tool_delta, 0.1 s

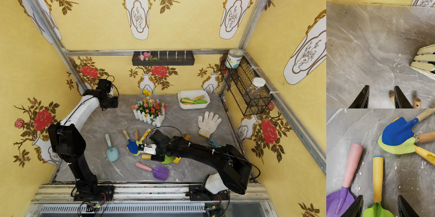R -71 772 311, -47 86 17, 7 -16 98, 53. L -336 671 601, -4 86 51, 100 1 6, 35. Camera 862, -1 77 64, 100 2 0

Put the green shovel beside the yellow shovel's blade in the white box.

R496498499500499503501 L490498493499496500502
